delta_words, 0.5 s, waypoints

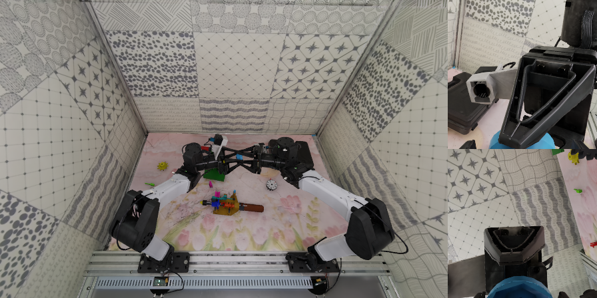R 78 597 446, -95 18 26, 9 94 -33, 46. L 65 593 445, 98 -2 20, 19 -30 -94, 69. Camera 888, 1 77 64, 100 -2 0

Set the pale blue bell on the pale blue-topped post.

R tipaway 0 close 45 L right 2 down 3 away 1 tipaway 0 close 40
